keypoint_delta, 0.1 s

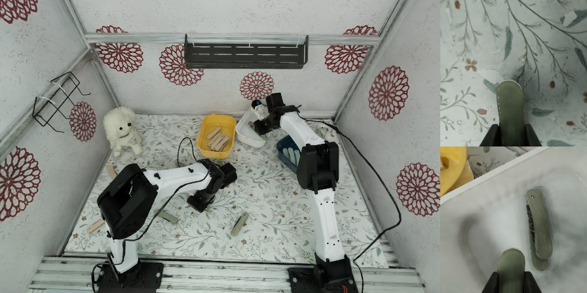R 172 709 686, -27 83 49, 87 -1 50, 24. L -91 754 344, -29 95 13, 52 4 85, 22. Camera 792, -1 77 63, 100 1 0

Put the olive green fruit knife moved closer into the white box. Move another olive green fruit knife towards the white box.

R495515521490485515469486508 L524502501495496504504499523
